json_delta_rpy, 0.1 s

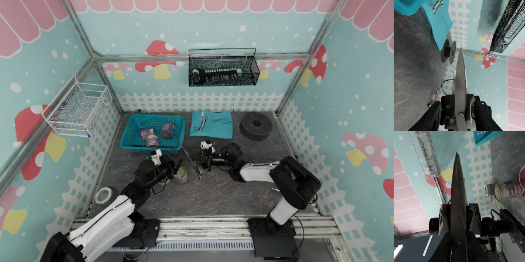R 248 56 214, 6 100 0, -23 1 -97, 16. L 252 109 212, 71 -68 -18, 22 -3 98, 42. Camera -118 42 881, 62 -1 -79, -1 -100 1

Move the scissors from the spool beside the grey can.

{"right": {"grip": 0.00}, "left": {"position": {"x": 2.7, "y": -2.7, "z": -1.4}}}
